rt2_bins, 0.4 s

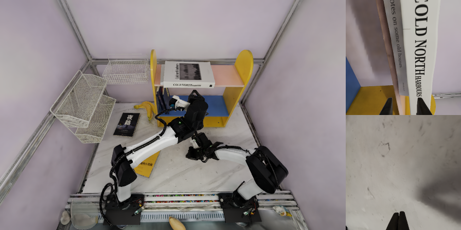R 240 -47 39, 16 56 -81, 5 -83 -56, 0. L 385 -57 426, 100 -5 -3, 2 -10 99, 23. Camera -117 50 893, 63 -1 -78, -1 -100 0

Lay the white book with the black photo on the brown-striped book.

0 91 195 128 120 133 104 255 139 130 134 124 127 127 215
